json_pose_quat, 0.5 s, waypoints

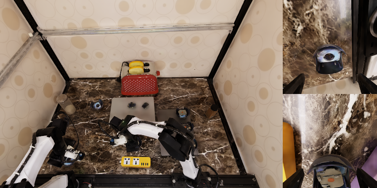R 198 -6 42, 1 -1 -100, 99 12 1, 89. L 133 348 86, -8 17 -98, -95 28 13, 92. Camera -110 -72 903, 61 0 -79, -4 -100 -3
{"right": {"position": [0.198, -0.006, 0.042], "rotation": [0.006, 0.662, 0.749, 0.001], "gripper": 0.089}, "left": {"position": [0.133, 0.348, 0.086], "rotation": [0.018, -0.593, 0.799, 0.095], "gripper": 0.092}}

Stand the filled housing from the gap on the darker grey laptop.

{"right": {"position": [0.200, -0.014, 0.028], "rotation": [0.000, 0.654, 0.757, 0.002], "gripper": 0.090}, "left": {"gripper": 0.093}}
